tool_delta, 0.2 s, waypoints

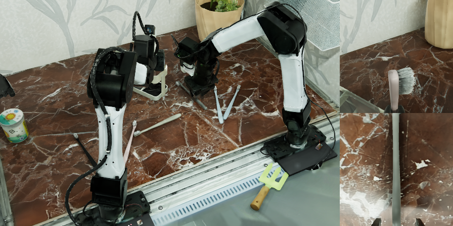R 93 936 1042, -10 98 18, 85 -1 52, 33. L -61 812 1119, 13 34 93, 99 -1 -14, 5. Camera 968, 0 70 71, 100 0 0

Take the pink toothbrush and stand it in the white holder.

R489498511501496499499 L497494506500501500495
